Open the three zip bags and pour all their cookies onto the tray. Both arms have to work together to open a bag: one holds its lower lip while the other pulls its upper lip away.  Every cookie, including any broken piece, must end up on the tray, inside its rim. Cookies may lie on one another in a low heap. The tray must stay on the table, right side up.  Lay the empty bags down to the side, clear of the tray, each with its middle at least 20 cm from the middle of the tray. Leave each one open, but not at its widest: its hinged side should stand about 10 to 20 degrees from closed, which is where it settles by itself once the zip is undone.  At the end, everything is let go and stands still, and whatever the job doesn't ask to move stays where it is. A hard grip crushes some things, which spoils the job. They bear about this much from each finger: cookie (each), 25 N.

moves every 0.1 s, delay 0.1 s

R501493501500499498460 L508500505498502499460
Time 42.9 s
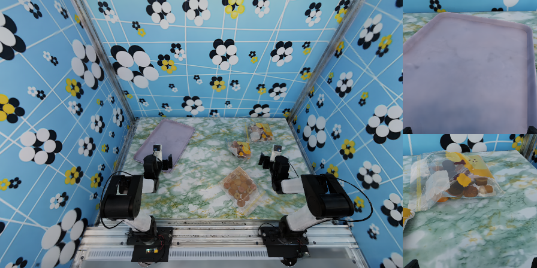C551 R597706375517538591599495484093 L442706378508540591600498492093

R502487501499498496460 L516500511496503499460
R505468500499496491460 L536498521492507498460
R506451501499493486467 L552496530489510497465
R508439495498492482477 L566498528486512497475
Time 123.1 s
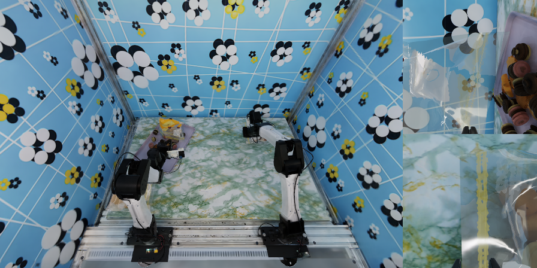C551 R574716424498584555600499505024 L453693394526511596499599489002

R500509506 L501484496504503500498
R500509505 L501484497504502500498
R500509505 L500486498503502500498
R500509505 L500487498503502500498
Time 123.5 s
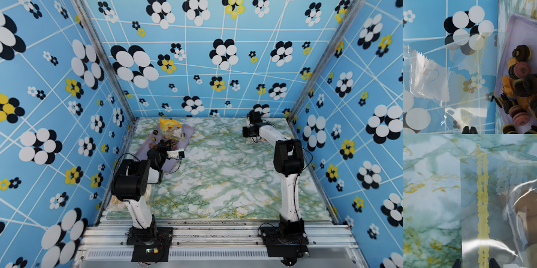C551 R574716424498583555600499505024 L454692393527510596499599490002

R500509504 L500487498503502500498
R500509503 L500490498
R501508500 L501496499
R501508498
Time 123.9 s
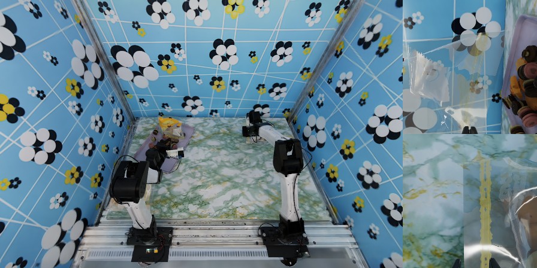C551 R573716426497582557600499506024 L454688393528507596499600493002

R502508496 L500502500
R501507496 L500502500
R501507496 L499502500
R501507496 L499502500
R502507496 L499502500
R501507496
R500507496
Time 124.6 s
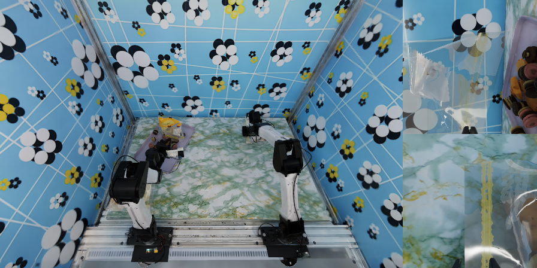C551 R573716426497582557600499506024 L454688393528507596499600493002

R500507496
R501506496
R501506496
R501506496
R501506496498500500477 L504500498497498497498
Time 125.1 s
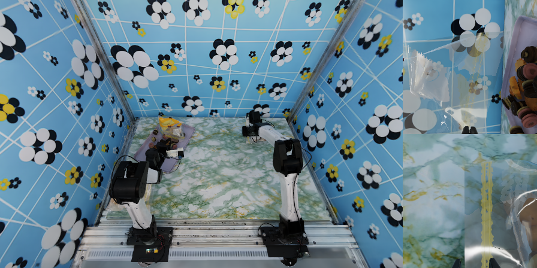C551 R573716426497582557600499506024 L454689393528507596499600493002

R501506496498500500477 L508499495495496494498
R500504497498500500493 L516499488488491486498
R499504496 L522500483483487479498
R499503496 L523504478478483474498
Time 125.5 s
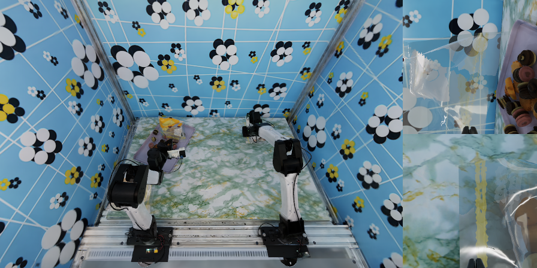C551 R574717427498582557600499506002 L457687390526511596505599487002

R499503496 L517510476474479471498
R497500493 L510518473471476470498
R496496491498499500500 L507521472469475471498
R486494482498496500500 L505519471470475471498
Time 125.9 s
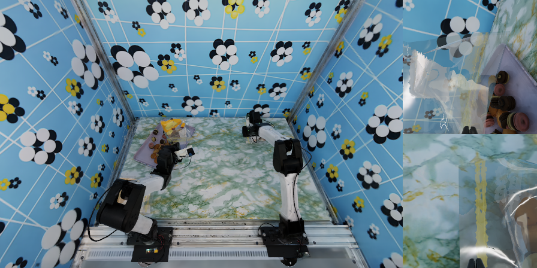C551 R574717427498582557600499506002 L467686381518526595533589470002

R477492473498493500500 L505514471472474471498
R464491462497489500500 L504513467472474471498
R454492454497485500500 L504514463472475471498
R448491450497483501499 L502513459472475471498
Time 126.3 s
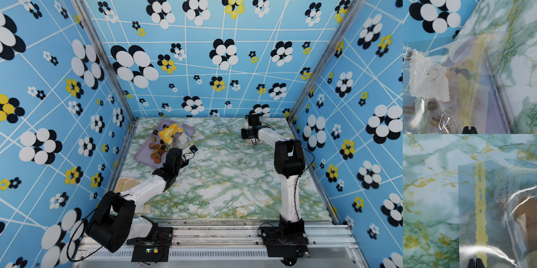C551 R571717423497581558600498508002 L471688373511544589558570458002

R446491449497482502499 L501513455472475471498
R446491450498482503499 L500512451471475471498
R446490451498482503499 L500512447471475471498
R447490451498483503499 L500512442471476471498
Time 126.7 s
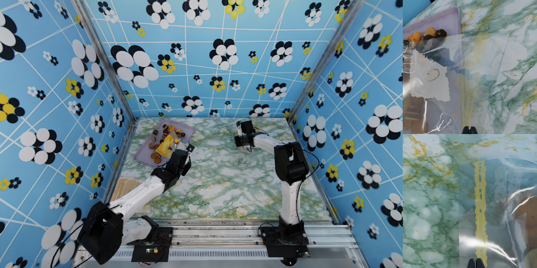C551 R558717409490582556597496522002 L473690361509563577583538459002

R446490450498483503499 L500512437472477470498
R447490450498483503499 L498512431471477470498
R448490449498483503499 L497513426471478470498
R449489450498483503499 L494520427472480474498
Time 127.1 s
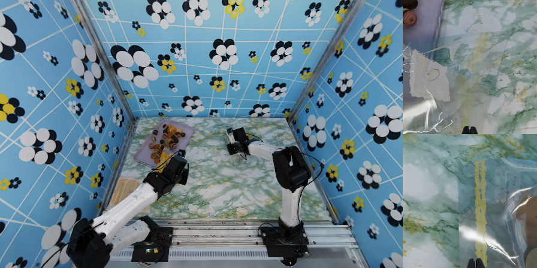C551 R542717394481582554592496538002 L474690341518577561597497475002

R450489450498483503499 L493526431472482479498
R450489449498483504499 L494529450478486486498
R450489449498483504499 L495528467483490492498
R450489449497483504499 L496525482489493497498
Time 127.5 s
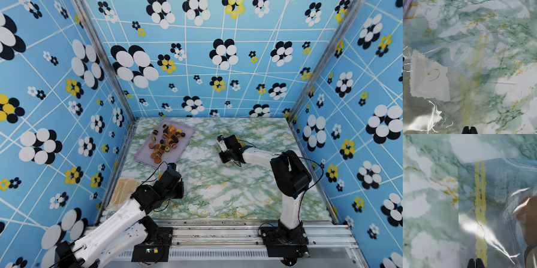C551 R530717383475582551586495550002 L473694324529583549596472491002

R450489449497484503499 L499518491494496499498
R453490450497485503499 L500512496496498500522
R456492450497485503499 L501506499498499500522
R466492458497488503499 L501498499500499500515
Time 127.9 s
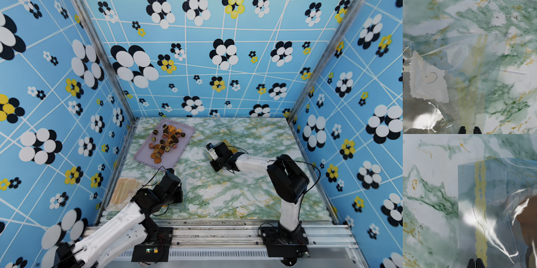C551 R515717370467582546577495563002 L471701319529586543595469498008

R474493465497491503499 L500494497
R485493475496494503499 L496483492
R491493481496496503499 L491473487
R494493484496497503522 L488465486
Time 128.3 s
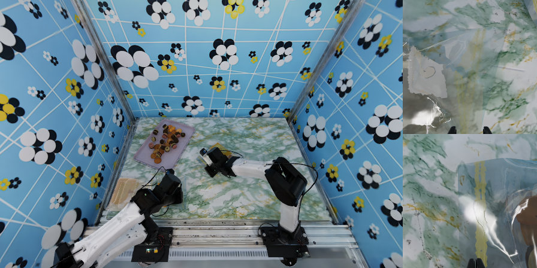C551 R507717362463582543571495570002 L471699318530586542595468498022

R495493485496497503522 L486468485499498503500
R496492486497498502515 L486483488498498505500
R501490491 L488495491497498506500
R501481492 L490501495497498505500
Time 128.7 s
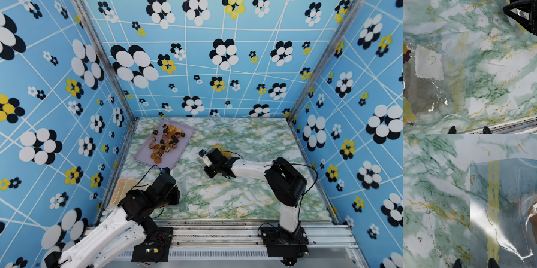C551 R505717360461582541570497572023 L470689315533584544594465497022

R499472493 L493499498499498504500
R502457496503495501500 L496496500500499503500
R504443501508491503500 L497494501501501503500
R509429507519483504500 L500484505502506507500
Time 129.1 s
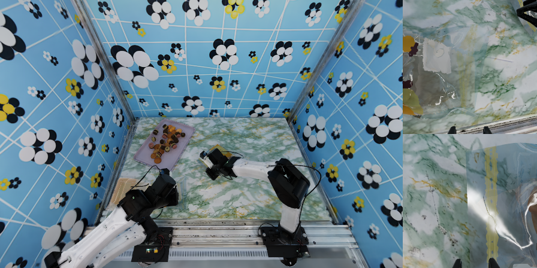C551 R509717355465587534568498573023 L468689313530585542594467498022

R511418512529475506500 L503476508503513512500
R518419513537470505500 L509465514504523519500
R519423513541467503500 L512460518505530524500
R517428512545467502500 L514461520505536527500
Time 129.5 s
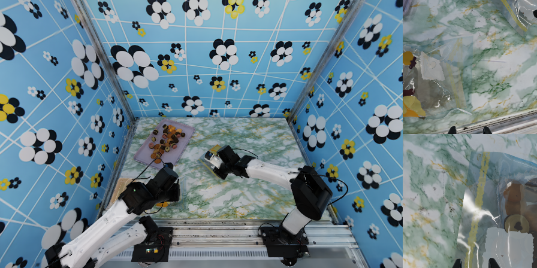C551 R518704352459583538550486585023 L471680317528587541596476486022

R514428512548467501500 L514464520505539529500
R514431510551468500500 L514471519504541530500
R513431509553469499500 L514476519503542530500
R514435507555471497500 L515482520502543529500
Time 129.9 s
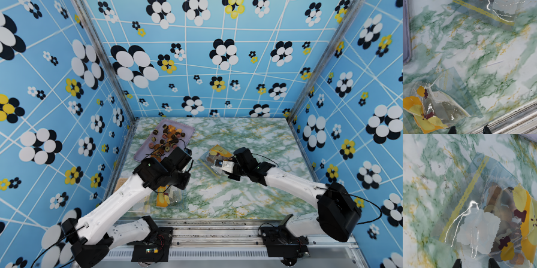C551 R527697349451575545524462589023 L478669324521591536590497456022

R513437506556472496500 L516488520500544529500
R513441504557474494500 L518497521499545529500
R513443503557476493500 L519502521498545528500
R513446501558478491500 L520510521497545527500
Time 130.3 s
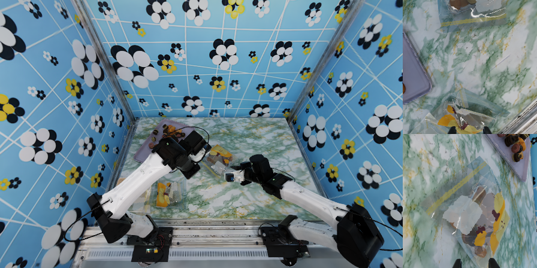C551 R537693345442560555492428569023 L487663334511595531559519421022

R513448500559480490500 L521515522497545527500
R510450501555483491500 L521524522496546526500
R508450502551486492500 L522530522495546525500
R502449507542491496500 L522537522494546524500
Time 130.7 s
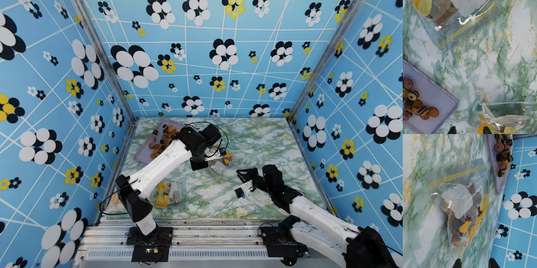C551 R544693341437546562470411535023 L496668342501597525516525404022

R499449509535494500500 L524541522493546523500
R496450511527497503500 L524548522492546522500
R497452511523498505500 L525551522491547520500
R497453511520499506500 L522555521491543518500
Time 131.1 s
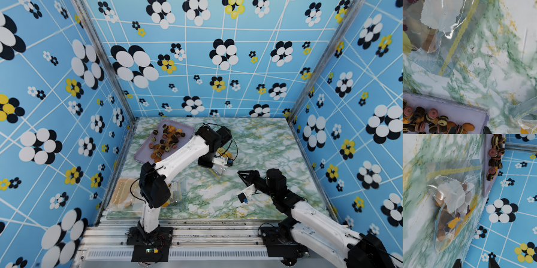C551 R545692340435540565461409517023 L503682349490598519470516406022

R498454511518500507500 L519557519492540516500
R498455510518500507500 L512550514494530512500
R498458510516501507500 L507542510495522508500
R497466508512501505500 L502529504497514506500
